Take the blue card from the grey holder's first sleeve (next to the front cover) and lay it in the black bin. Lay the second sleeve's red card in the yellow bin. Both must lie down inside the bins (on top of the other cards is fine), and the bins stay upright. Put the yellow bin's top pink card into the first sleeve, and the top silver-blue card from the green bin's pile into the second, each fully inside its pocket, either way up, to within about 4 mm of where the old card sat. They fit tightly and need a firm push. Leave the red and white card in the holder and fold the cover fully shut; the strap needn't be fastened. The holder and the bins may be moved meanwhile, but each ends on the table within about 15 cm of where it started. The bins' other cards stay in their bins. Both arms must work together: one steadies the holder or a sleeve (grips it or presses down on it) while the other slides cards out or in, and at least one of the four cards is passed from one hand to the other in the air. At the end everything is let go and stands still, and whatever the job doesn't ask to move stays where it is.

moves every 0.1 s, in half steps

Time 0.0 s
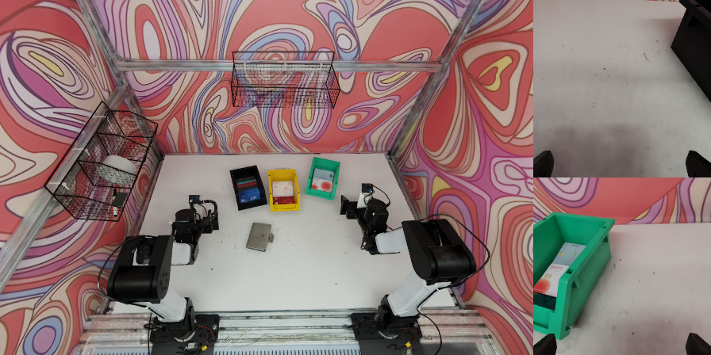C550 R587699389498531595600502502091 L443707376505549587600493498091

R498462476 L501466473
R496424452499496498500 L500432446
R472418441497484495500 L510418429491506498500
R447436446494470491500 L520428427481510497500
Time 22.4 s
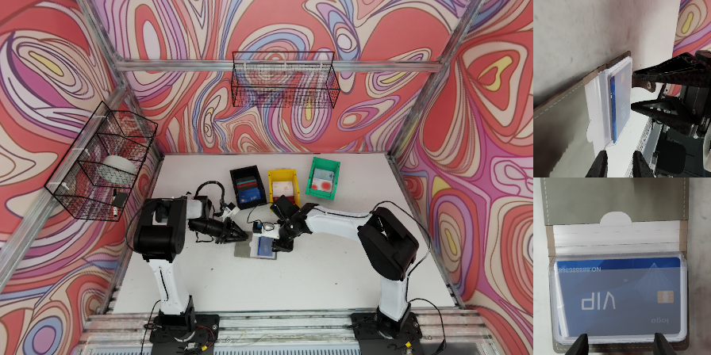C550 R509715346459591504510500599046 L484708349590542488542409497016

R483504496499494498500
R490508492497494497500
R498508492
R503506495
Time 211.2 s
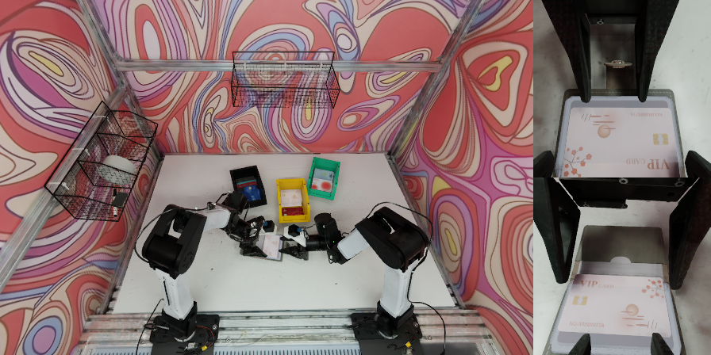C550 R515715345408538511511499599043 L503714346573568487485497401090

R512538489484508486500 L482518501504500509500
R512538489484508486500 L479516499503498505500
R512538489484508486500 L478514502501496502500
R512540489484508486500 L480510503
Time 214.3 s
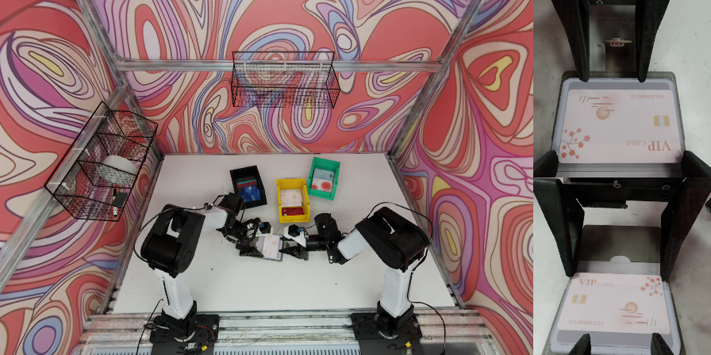C550 R515715345408538511511498599043 L499716346571569488486498401084

R510536491484506486500
R510536489484506486500 L508498500
R510536489484506486500 L514498498
R510536489484506486500 L520498497
R510536489484506486500 L522498498
R510536489484506486500 L520498499
R510536489484506486500 L520498499
R510536489484506486500 L518498499
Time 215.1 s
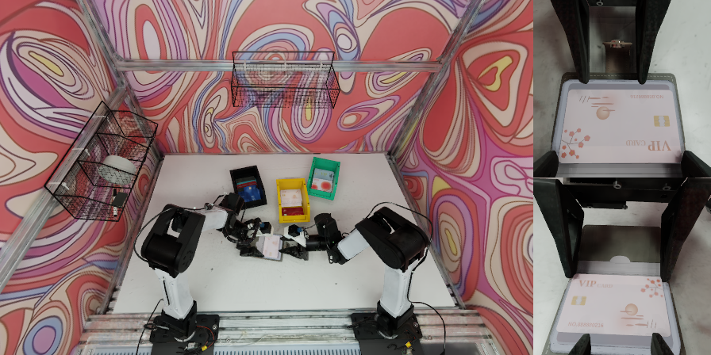C550 R515715345408538511511498599043 L500716346572569488486498401084

R510536489484506486500 L518498499
R510536489484506486500 L518498499
R510536489484506486500 L516498500
R510536489484506486500 L516498500
R510536489484506486500 L515498500
R510536489484506486500 L511498501
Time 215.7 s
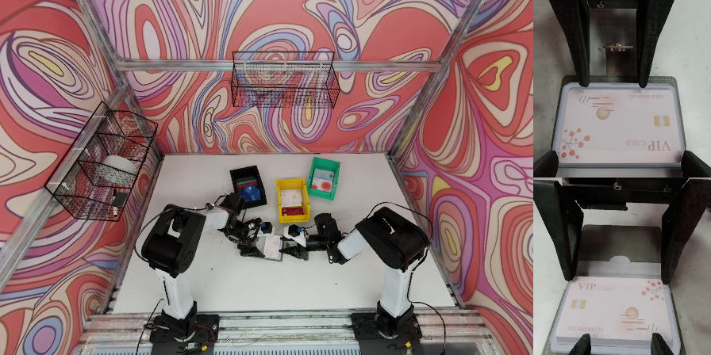C550 R515715345408538511511499599043 L501716346572569488486498401084

R510536489484506486500 L511498501
R508524492484506486500 L508498500
R507516494484506486500 L504498501
R507512494484506486500 L504498501
R507508494487506483500 L502500499
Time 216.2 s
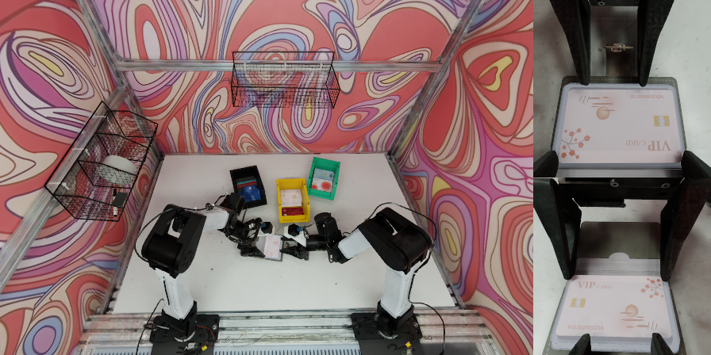C550 R516716345410542512513501599043 L501716346572569488486497401084

R508504492489504480500 L500500500
R504496493493502481500 L498500501
R506490490497500474500 L496500499
R507490488500498467500 L494502500
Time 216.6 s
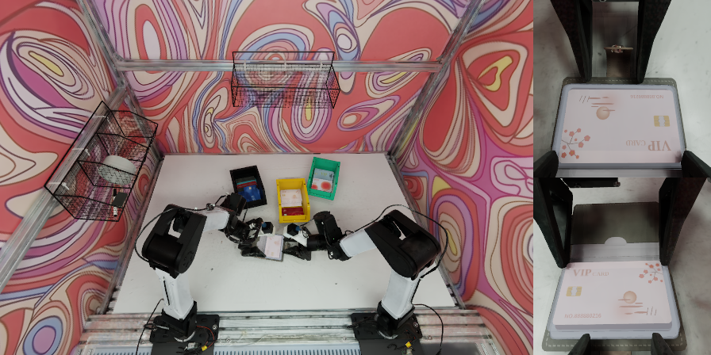C550 R519717345415552512516503599043 L502716346572568488486498401084

R503490489498498459500 L492502500499500490500
R496490493497496457500 L492500500496498478500
R491484496501496471500 L492500500496498470500
R491484496502496483500 L493498498496500462500
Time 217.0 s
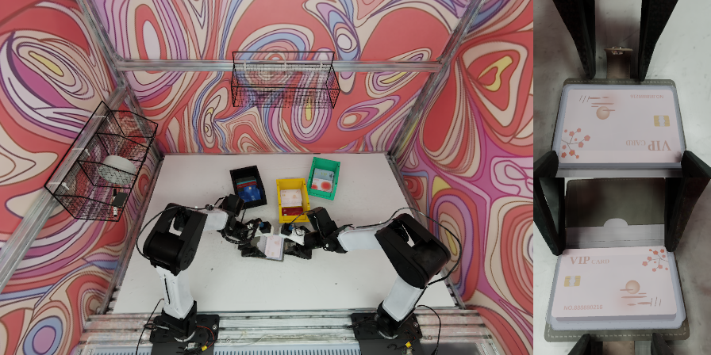C550 R520717344427567511517503599043 L502716346578562487486497401084

R491484496502496493500 L493494498496500460500
R489480497 L493494498495502458500
R489480497 L495494497498500469500
R488480495 L495494497501500479500
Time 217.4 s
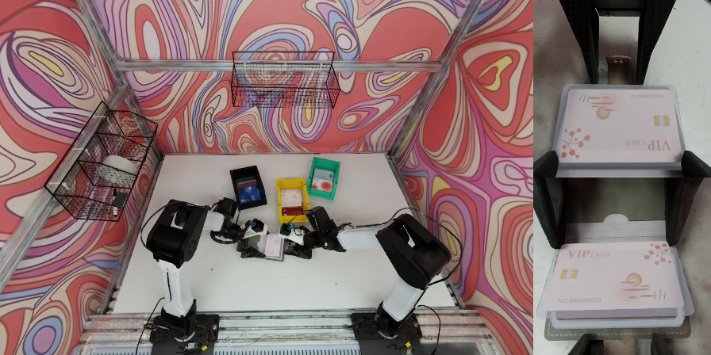C550 R520717344429570510516502599043 L502716346587547486486497401084

R487482497505496503500 L496496499501500489500
R487480497503496505500 L494496500500500494500
R485480498503496505500 L493498498
R485482500503496505500 L494498500
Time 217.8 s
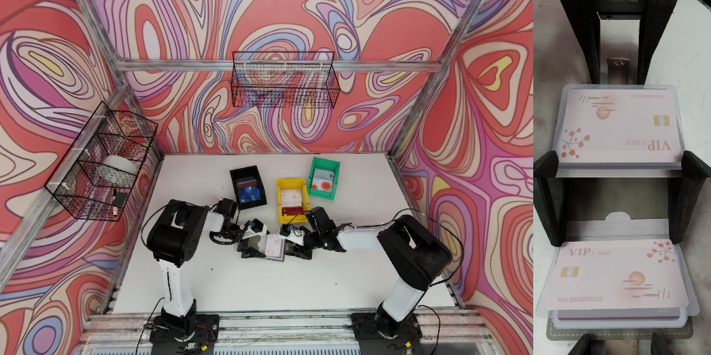C550 R521717344430571510516502599043 L502716346588546486485498401084

R485482500504496507500 L493500498
R486482504504496507500 L493502498
R486482504504496507500 L493504498
R487482505504498507500 L496504499
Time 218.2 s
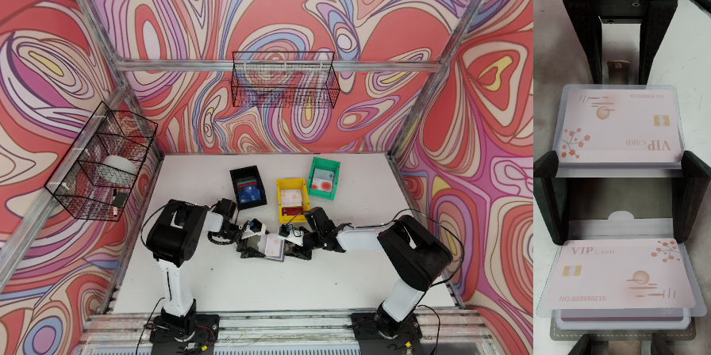C550 R520717343430571510515502599043 L502715346589544486485498401084

R489484507504498507500 L498504499
R491486506504500507500
R494488508503500505500
R496490509503500505500
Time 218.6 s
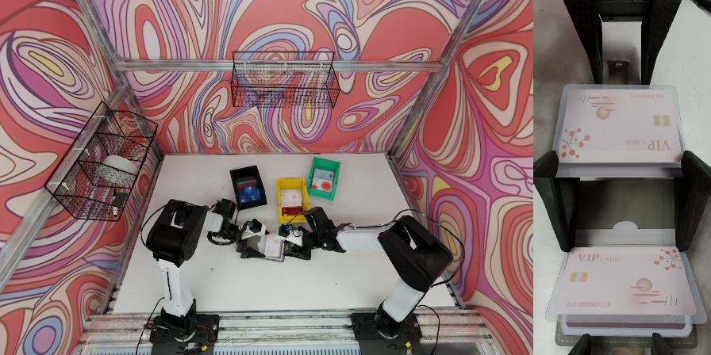C550 R519716342429570509514502599043 L501715346589544486485498401084

R499492511
R500496508
R502500506
R503502503
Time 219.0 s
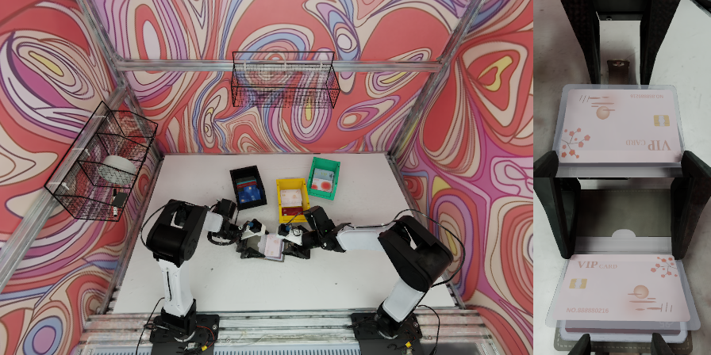C550 R518715343428568509513501599043 L501715346589544486485498401084

R503502503
R502504501
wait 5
R494502502
R488502501
R484502502
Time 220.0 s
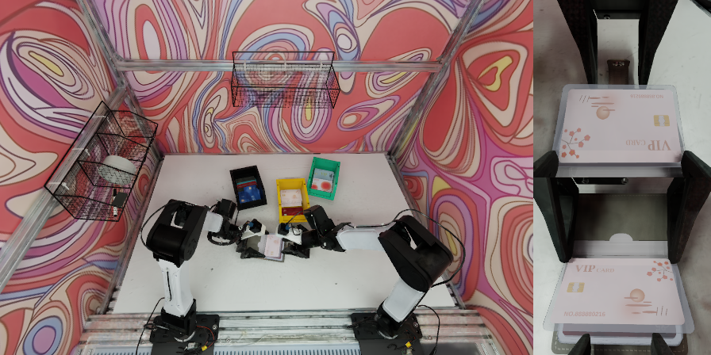C550 R517714344427568510514500599043 L501715346589544486485498401084

R483506505
R482510501
R478510502
R480506501
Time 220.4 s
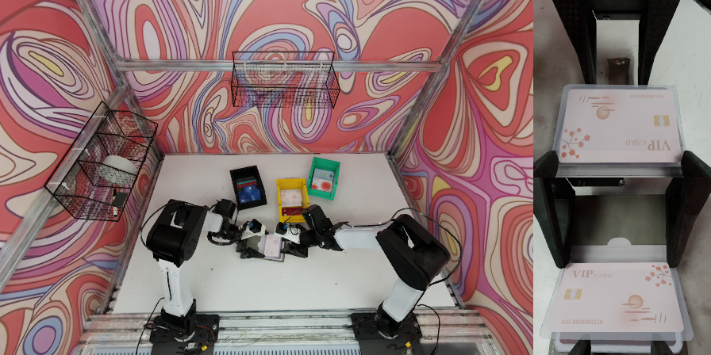C550 R516715344428569510515501599043 L501716346589544486486498401084

R482504503
R482500503
R482500503
R484500502
R484500502
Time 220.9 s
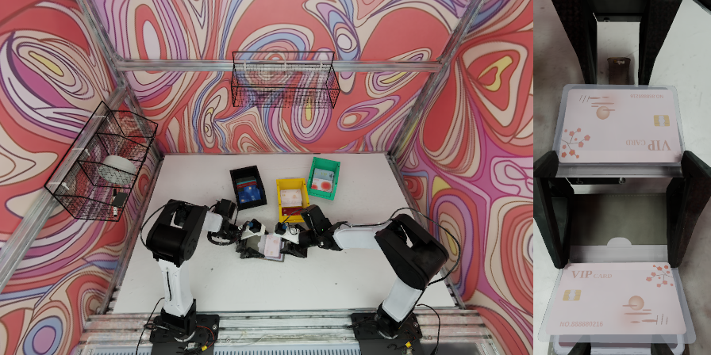C550 R516715344428569510515501599043 L501715346589544486486498401084

R484500502
R486500502
R486500502
R486500502 L501500502500500500514
R486500502 L501500502500500500507
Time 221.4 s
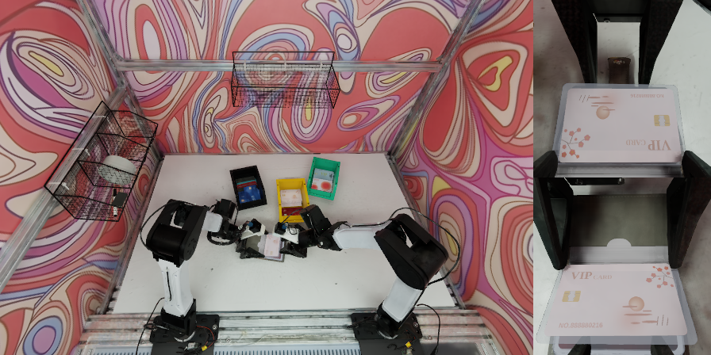C550 R515715344428569510514501599043 L501715346589544486486498401088

R486500502 L501500502502500499506
R500506500
R510510497
R510510497
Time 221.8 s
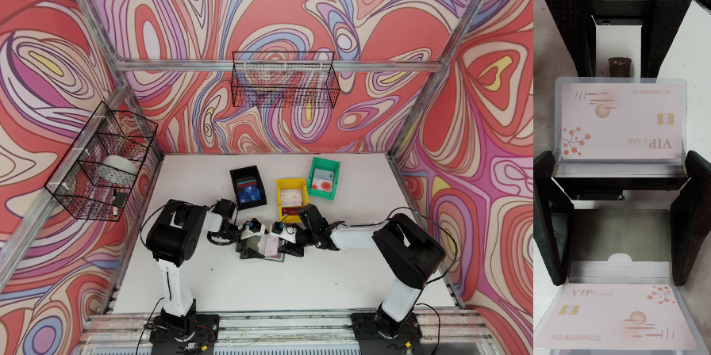C550 R513714345427567510514500599043 L501715346589544486486498401090

R510510497
R510510497
R507510496 L480490503501500510500
R507508496 L460482506501500518500
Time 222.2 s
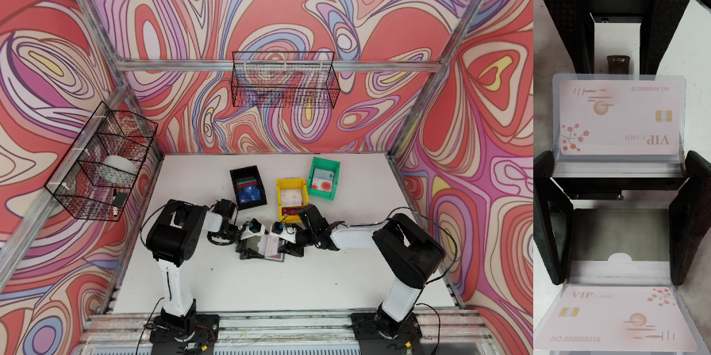C550 R513714345427567510514500599043 L500716346588546486485497401090

R507508494 L453472508490494523495
R507508496 L448464516481486523495
R505508495 L456466507468480519490
R505506495 L465472501458476513492
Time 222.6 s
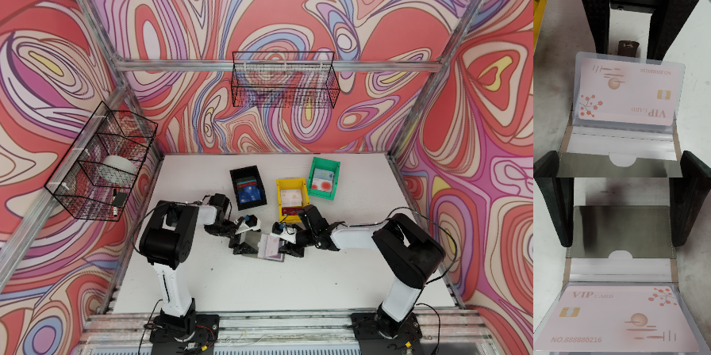C550 R513715344427568510514500599043 L494713348584553487492487401081

R503504497 L470474497451472511490
R503504497 L473470501451470509491
L474466505450470507490
L475462508450468507491
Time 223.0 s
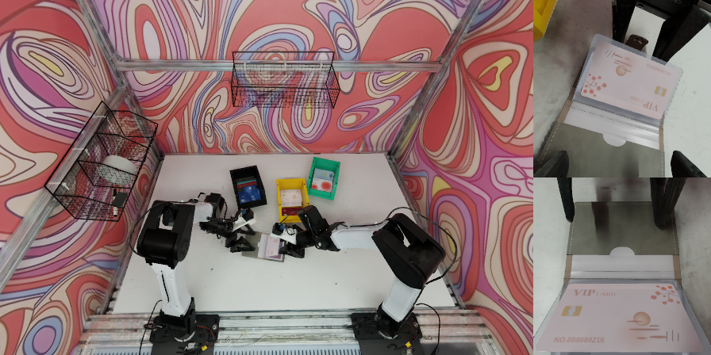C550 R513715344428568510514501599043 L490711348583554485507464407068

R492486500501500504500 L475462507450468507490
R484472502502500506500 L474464505450468505491
R469464506502500508500 L476464504450468505490
R454454512502502508500 L476462504450468505491
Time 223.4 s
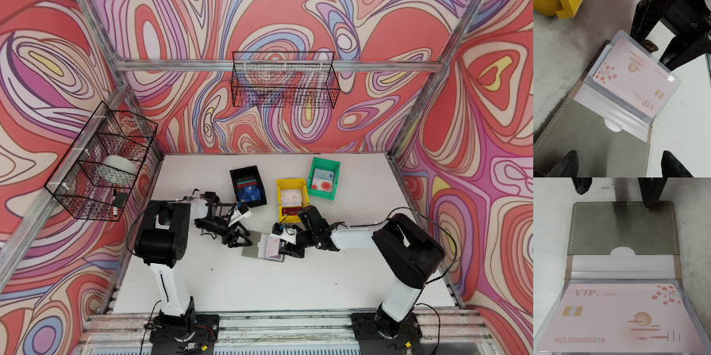C550 R513715344428568509514502599043 L487709348583553485521444420054

R432450516504502507500 L477462506450468505490
R421454521504502507500 L476460504448468505491
R421472521 L476462504448468505490
R425488520 L476462502448468505491
